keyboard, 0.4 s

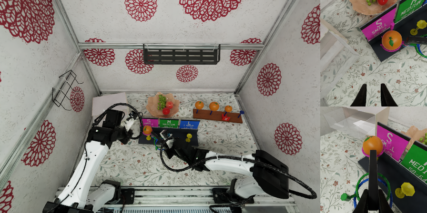R 19 750 353, -64 47 61, 69 1 72, 14. L -163 675 375, 20 83 52, 81 15 -56, 21. Camera 894, 0 78 63, 100 0 0

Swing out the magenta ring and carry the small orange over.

R> f17 w1 x14
